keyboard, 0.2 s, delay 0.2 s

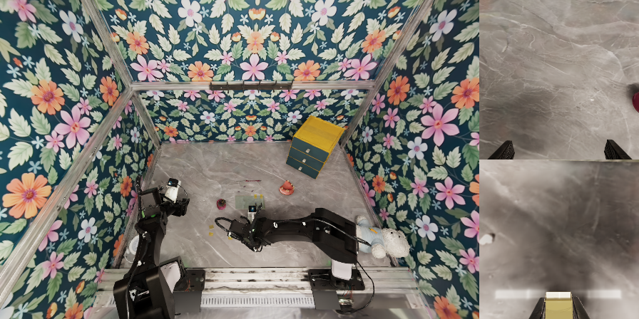R 49 888 294, 1 91 41, 100 -1 1, 19. L -269 781 406, 20 65 73, 97 -1 -25, 70. Camera 906, -1 78 63, 100 1 0

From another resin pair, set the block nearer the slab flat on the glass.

R> a4 r18 w13 q6 j1 x19
